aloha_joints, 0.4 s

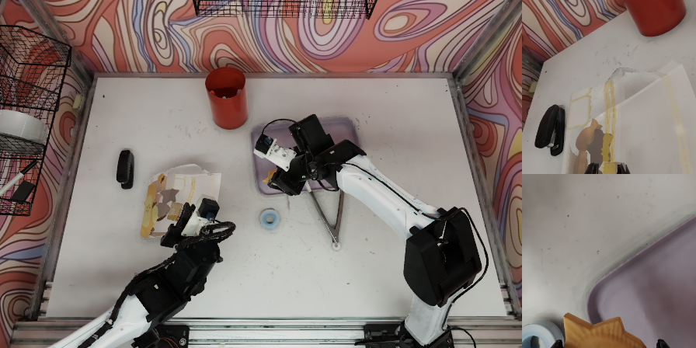R joints 32 114 88 -38 -20 -26, 373 -3 93, 16 52 -84, 89 -44 -10, 54. L joints -47 57 23 0 -51 8, 274 197 147, 92 14 -35, -8 -84 -53, 13. Camera 34 34 906, 39 0 -92, 0 -100 0
[-0.828, 0.999, 0.407, 0.007, -0.898, 0.132, 0.14, 0.563, 1.989, 1.534, -0.663, -0.356, -0.446, 0.59]

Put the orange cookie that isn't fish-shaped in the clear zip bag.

[-0.828, 0.999, 0.407, 0.007, -0.898, 0.132, 0.00, 0.667, 1.992, 1.649, -0.702, -0.470, -0.556, 0.55]
